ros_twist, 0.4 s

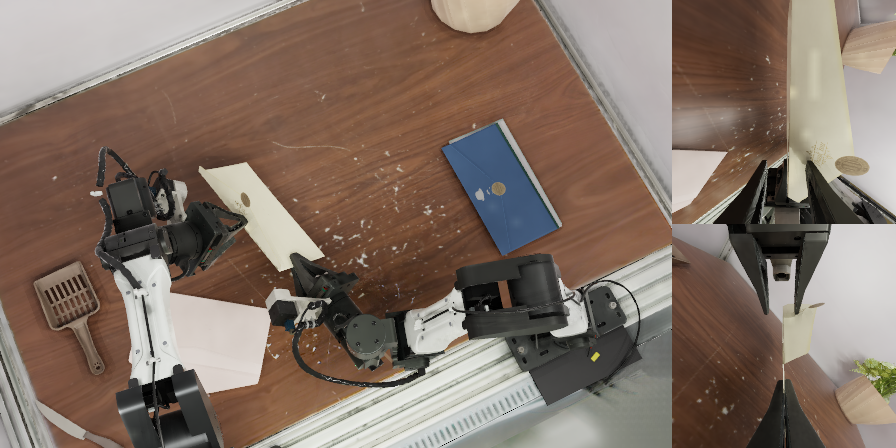R 269 62 122, 97 22 -11, 23 -64 73, 2. L 349 132 157, 6 -74 -67, 21 -65 73, 41. Camera -50 149 1398, 26 -13 -96, -43 -90 0

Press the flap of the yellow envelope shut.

right_twist: {linear: {x: -0.001, y: 0.000, z: -0.004}, angular: {x: 0.00, y: 0.00, z: 0.00}}
right_gripper: {position: 0.000}
left_twist: {linear: {x: 0.004, y: -0.024, z: -0.022}, angular: {x: 0.00, y: 0.00, z: 0.00}}
left_gripper: {position: 0.042}
